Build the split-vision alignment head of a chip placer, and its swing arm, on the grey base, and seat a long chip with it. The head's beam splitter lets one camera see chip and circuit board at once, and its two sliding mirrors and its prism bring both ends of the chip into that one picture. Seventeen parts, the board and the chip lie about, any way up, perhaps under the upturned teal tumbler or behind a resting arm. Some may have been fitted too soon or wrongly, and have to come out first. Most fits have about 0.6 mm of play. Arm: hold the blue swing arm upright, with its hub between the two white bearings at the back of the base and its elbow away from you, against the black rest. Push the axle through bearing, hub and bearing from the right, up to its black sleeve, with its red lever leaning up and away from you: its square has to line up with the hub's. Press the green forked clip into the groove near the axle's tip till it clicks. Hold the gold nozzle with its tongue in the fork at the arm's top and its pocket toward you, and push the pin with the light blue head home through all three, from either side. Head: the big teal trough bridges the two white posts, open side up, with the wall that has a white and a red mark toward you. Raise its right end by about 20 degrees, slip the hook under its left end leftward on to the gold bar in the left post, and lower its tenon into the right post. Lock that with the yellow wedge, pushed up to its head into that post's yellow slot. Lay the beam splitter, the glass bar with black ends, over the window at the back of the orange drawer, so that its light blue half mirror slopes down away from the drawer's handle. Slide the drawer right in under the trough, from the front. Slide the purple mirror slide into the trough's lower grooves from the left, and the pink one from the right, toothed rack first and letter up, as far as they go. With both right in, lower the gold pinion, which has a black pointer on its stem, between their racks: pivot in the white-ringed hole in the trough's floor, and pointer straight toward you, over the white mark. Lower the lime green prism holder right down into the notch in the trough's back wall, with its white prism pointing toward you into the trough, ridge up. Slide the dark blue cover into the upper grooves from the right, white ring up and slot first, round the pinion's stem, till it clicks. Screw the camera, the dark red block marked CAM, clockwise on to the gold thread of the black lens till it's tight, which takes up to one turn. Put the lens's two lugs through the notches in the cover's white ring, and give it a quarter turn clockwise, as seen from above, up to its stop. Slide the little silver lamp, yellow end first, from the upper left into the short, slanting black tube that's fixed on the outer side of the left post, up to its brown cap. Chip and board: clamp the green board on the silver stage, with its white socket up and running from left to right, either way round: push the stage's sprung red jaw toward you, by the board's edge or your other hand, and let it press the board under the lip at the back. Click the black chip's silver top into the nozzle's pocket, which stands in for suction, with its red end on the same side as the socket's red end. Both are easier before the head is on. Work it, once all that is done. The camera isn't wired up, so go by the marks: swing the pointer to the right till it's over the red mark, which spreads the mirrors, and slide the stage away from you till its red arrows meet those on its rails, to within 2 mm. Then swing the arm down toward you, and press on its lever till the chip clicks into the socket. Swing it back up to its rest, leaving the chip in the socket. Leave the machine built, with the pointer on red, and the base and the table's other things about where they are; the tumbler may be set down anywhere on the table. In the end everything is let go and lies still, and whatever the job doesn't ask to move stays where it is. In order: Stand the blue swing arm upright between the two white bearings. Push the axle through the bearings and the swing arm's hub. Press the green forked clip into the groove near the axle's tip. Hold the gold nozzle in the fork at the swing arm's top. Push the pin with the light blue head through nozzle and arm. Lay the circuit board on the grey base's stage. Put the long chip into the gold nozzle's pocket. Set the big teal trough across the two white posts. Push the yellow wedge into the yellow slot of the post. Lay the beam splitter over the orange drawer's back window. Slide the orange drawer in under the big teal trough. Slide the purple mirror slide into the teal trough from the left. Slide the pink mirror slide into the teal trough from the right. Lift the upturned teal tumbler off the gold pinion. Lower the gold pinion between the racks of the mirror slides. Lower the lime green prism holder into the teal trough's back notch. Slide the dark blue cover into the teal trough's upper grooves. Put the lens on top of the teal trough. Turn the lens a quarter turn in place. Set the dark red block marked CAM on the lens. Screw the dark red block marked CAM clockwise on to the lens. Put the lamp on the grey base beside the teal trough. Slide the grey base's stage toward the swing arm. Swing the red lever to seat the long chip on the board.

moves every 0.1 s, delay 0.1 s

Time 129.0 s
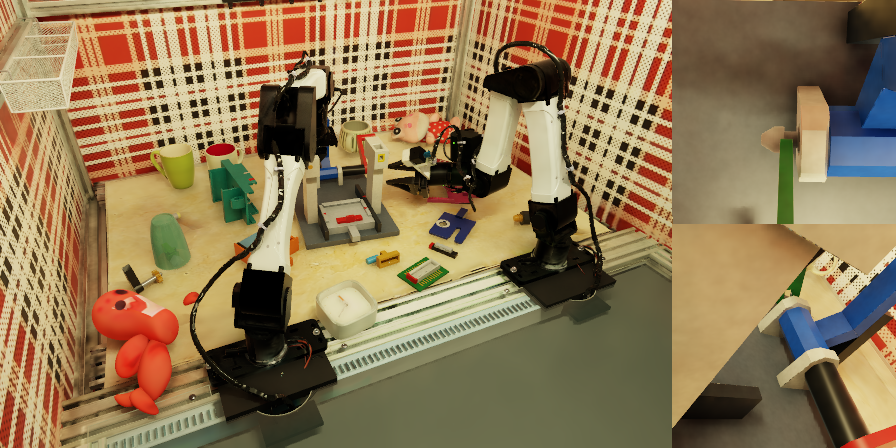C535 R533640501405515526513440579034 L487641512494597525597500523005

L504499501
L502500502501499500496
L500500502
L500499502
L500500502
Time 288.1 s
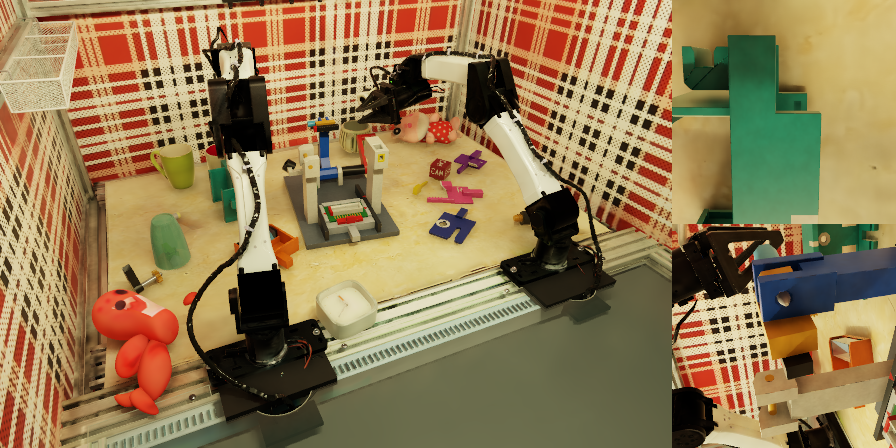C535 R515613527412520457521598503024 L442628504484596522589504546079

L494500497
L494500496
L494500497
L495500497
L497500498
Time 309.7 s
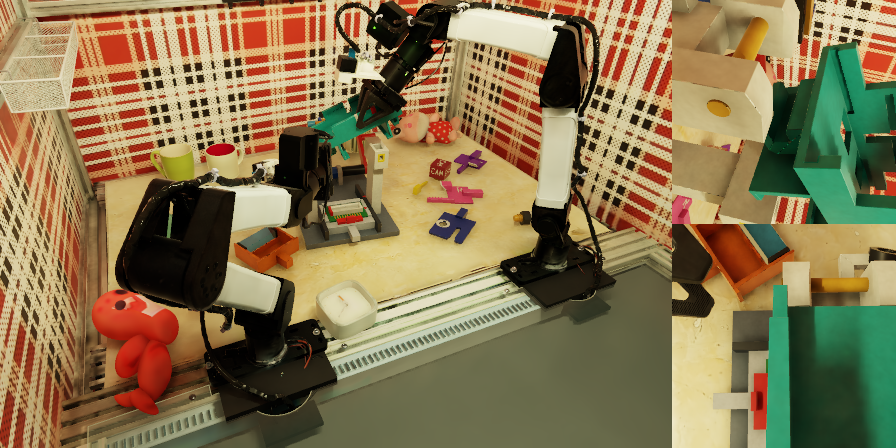C535 R513597474440579486476499597007 L494609460520519596495402521054

R501500498
hold
hold
hold
hold
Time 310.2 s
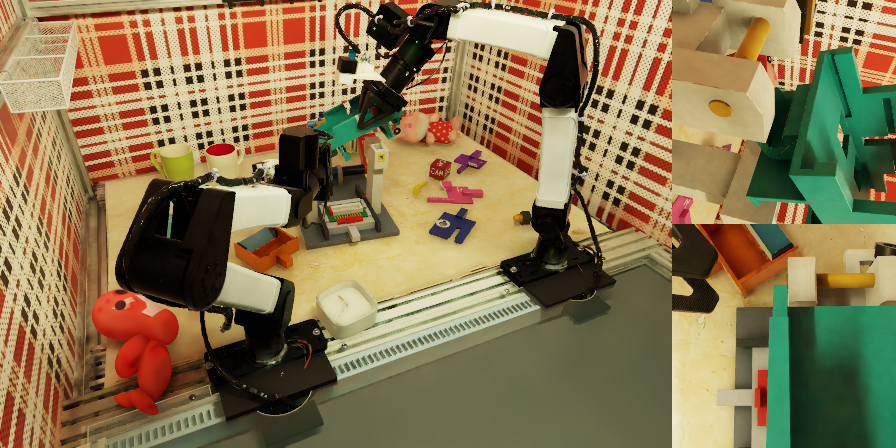C535 R513597474441580485475500597007 L494610460520520596495402521054

hold
R499499500
R498500499
R498500499
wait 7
R498500501
R498501501
R498501501
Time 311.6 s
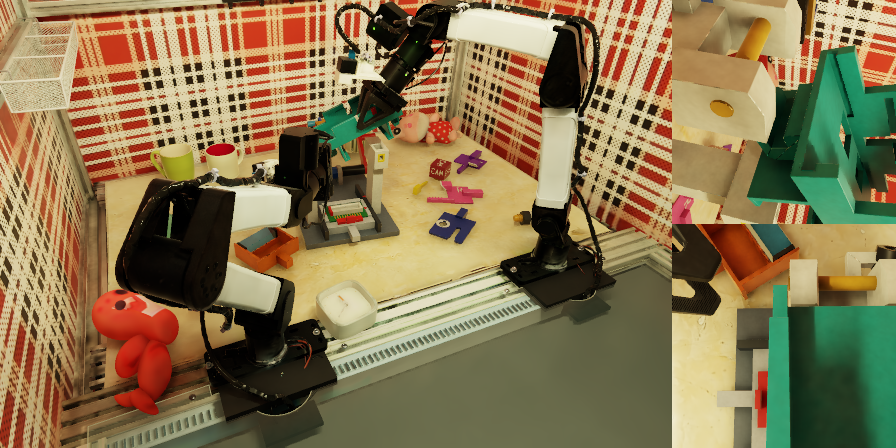C535 R513597473441579485475500597007 L494610460520520596495402521054

hold
hold
hold
hold
hold
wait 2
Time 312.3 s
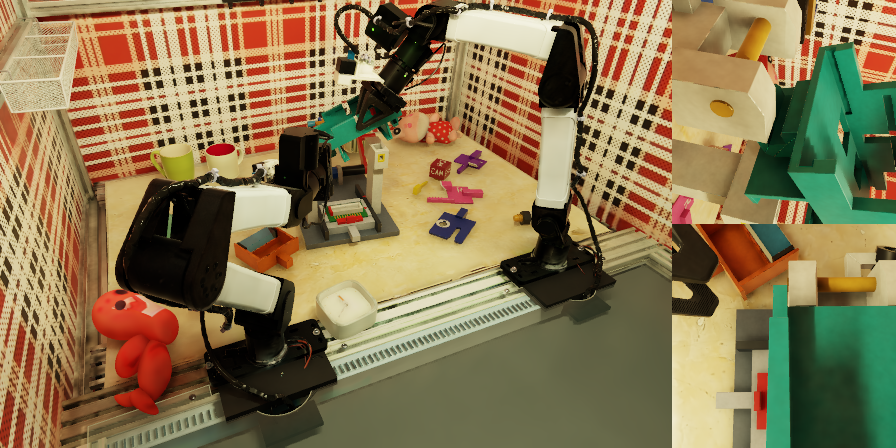C535 R512598474441579485475500597007 L494610460520520596495402521054

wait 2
R497500499
R493502499
R490503498
R488503498500501501494
R489501499
R491498500
R492499500
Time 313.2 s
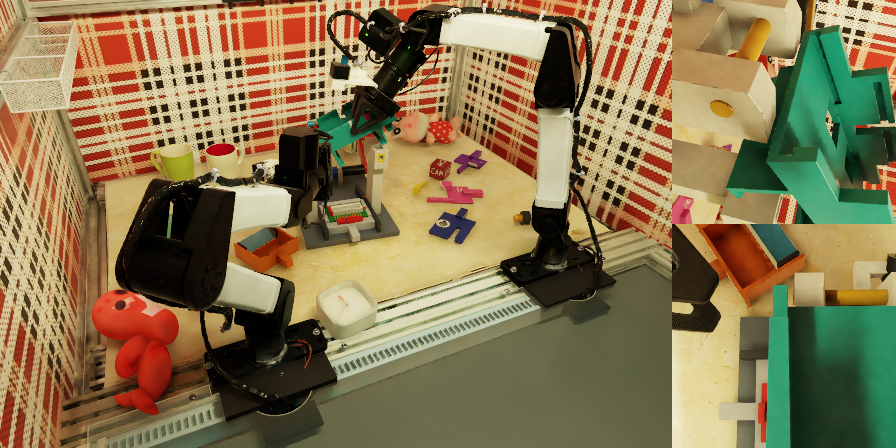C535 R510600472442579483475502597007 L494610460520520596495402521054

R490499500
R489500500
R487501499502500502494
R485502499502499502494
R484502499502499502494
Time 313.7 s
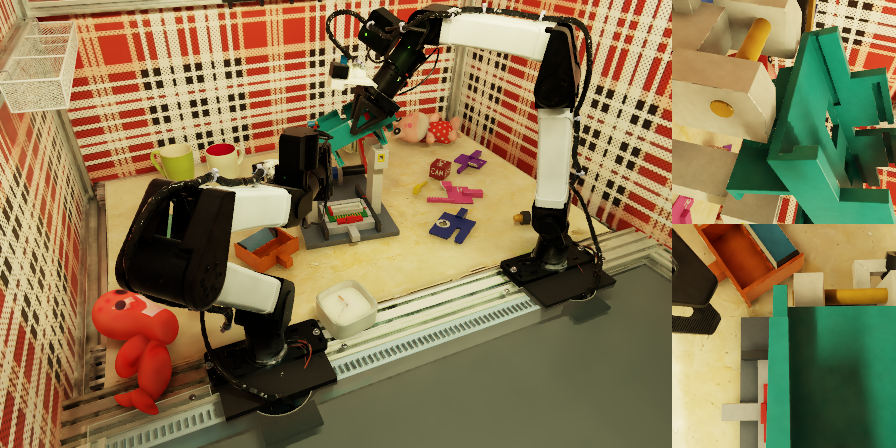C535 R509599472442580484476502597007 L494610460520520596495402521054

R484502499502499503494
R484503499502498503494
R484503499502498503494
R484503499502498503494
R484503499502498503494
R484503500502498504494
R484503500502498504494
R484503500502498504494
R484503499502498504494
R484503499502498504494
R484503500502498504494
R485503500502498504494
R484503500502498504494
R488502501502498504494
R491500503502498504494
R494500504502498503494
R494499504502498503494
R497498505502498503494
R499497506502498503494
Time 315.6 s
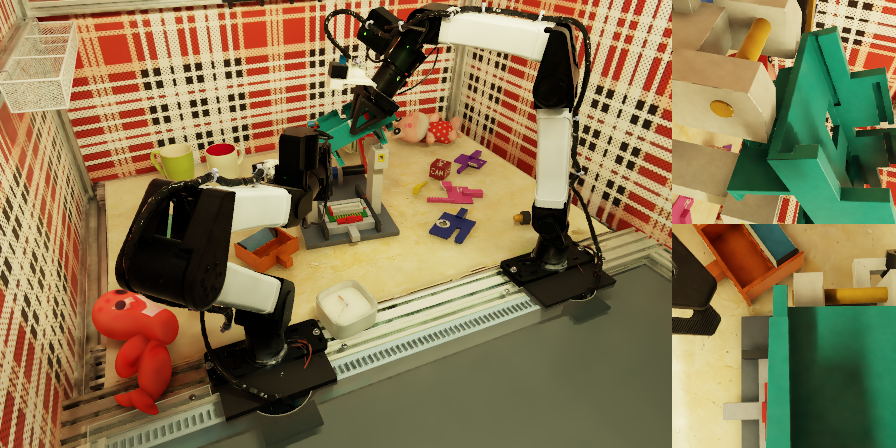C535 R509599472442580484477503597007 L494610460520520596495402521054

R502496506502498503494
R502496505502498503494
R503496504502499503494
R503497503
R503497503
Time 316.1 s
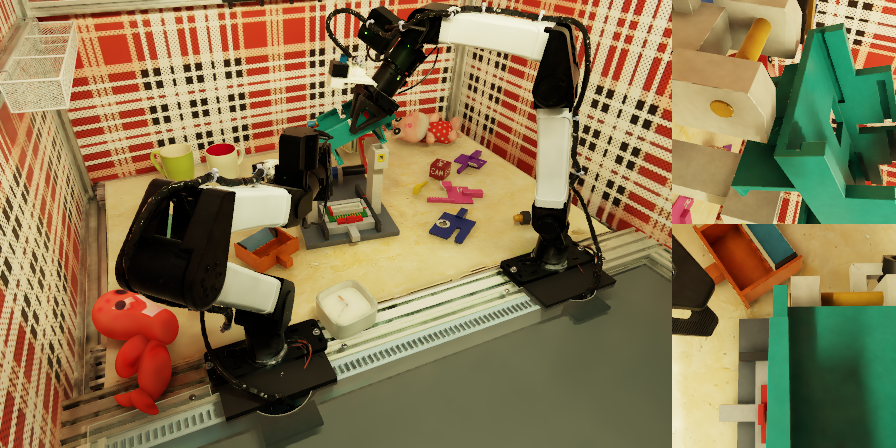C535 R509599473441579484476502597007 L494610460520520596495402521054

R503496502
R504496502
R504496501
R504496501
R503494500
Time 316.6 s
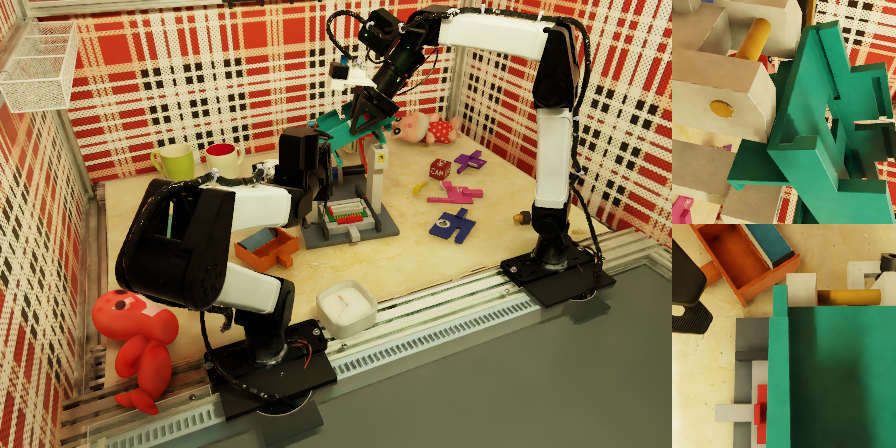C535 R509600473441579484475501597007 L494610460520520596495402521054

R502494500
R501497500
hold
hold
hold
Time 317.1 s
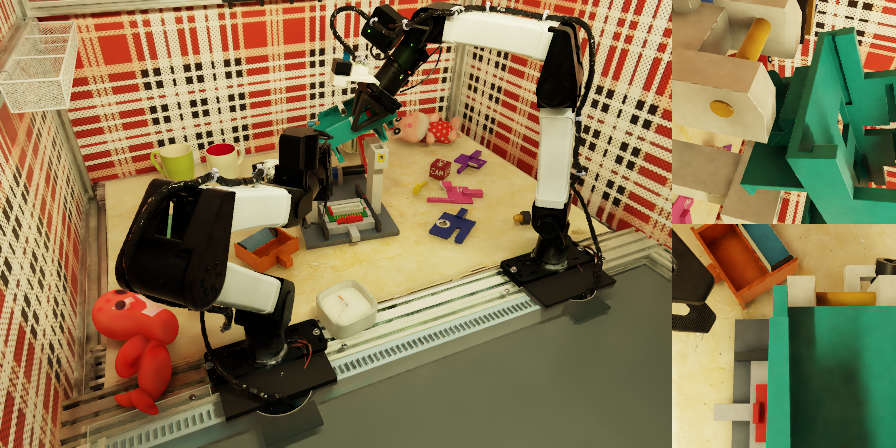C535 R510598473440579485475500597007 L494610460520520596495402521054

R499501499
R498501498
R498501498
R497502498
R497502498
R497502498
R497503499
R497503498
R496503498
R495504498
R495504498
R494505498
R494505498
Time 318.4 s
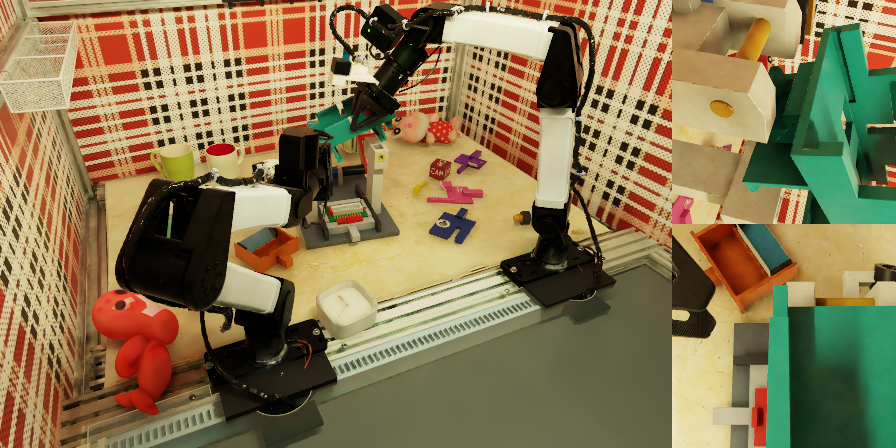C535 R509598473439578485475499597007 L494610460520520596495402521054

R495505499
R496506500
R496506500
R496506501
R496506500
R497506501
R497506501
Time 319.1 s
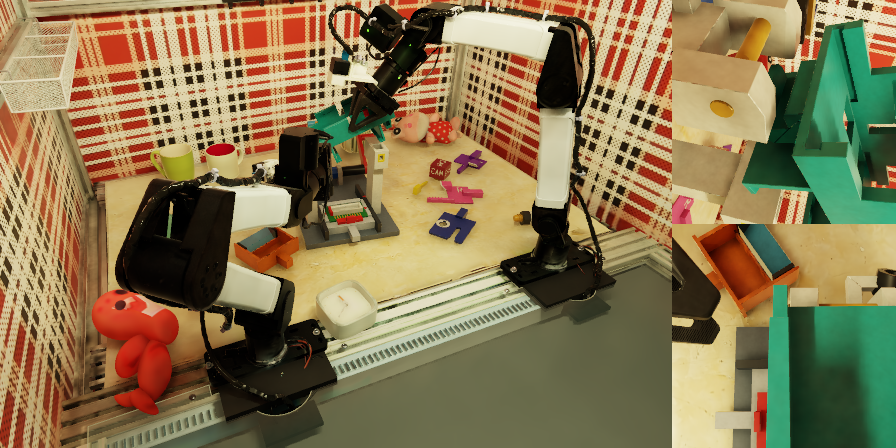C535 R509598472439578485475499597007 L494610460520520596495402521054

R498505502
R499502502
hold
hold
R500498500
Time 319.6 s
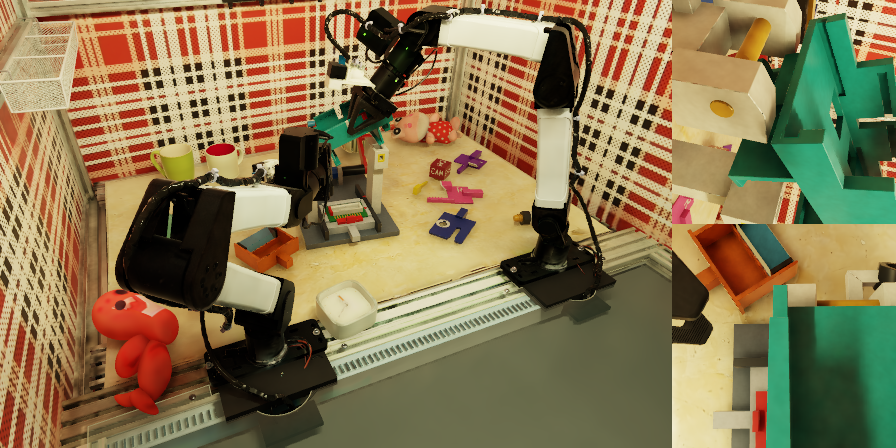C535 R508599473440579485476500597007 L494610460520520596495402521054

R500498500
R500498500
R500498500
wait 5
R499501499
R497501499
R495502498
R494503498
R493504498
R491504497
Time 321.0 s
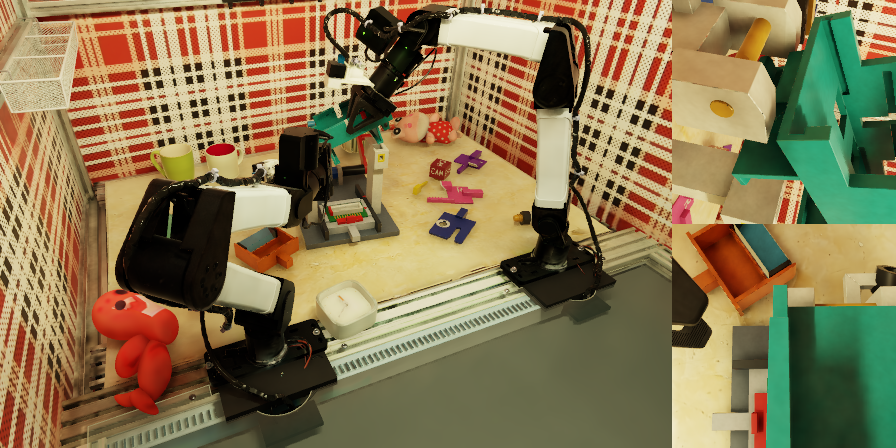C535 R507599473440579486476500597007 L494610460520520596495402521054

R490506497
R488507496499498501494
R486507496499498502494
R487505496499498503494
R489503496499498504494
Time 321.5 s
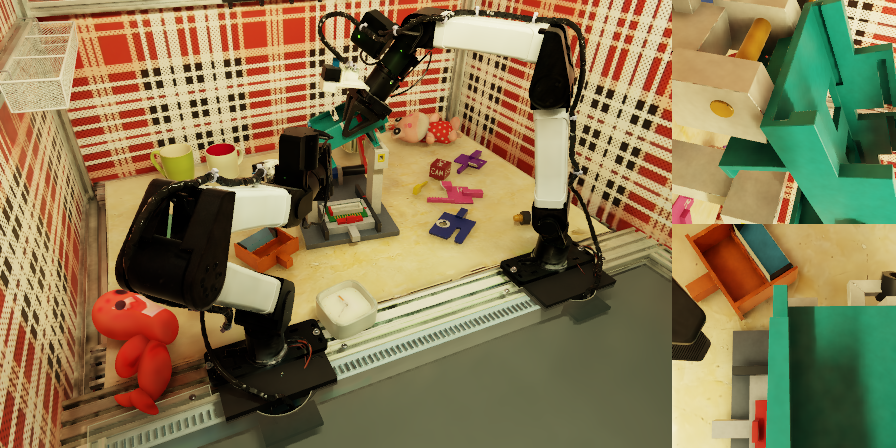C535 R505601472441579485476500597007 L494610460520520596495402521054

R490503496498498504494
R490504496498498504494
R489505495498498504494
R489505495498498504494
R490504495498498504494
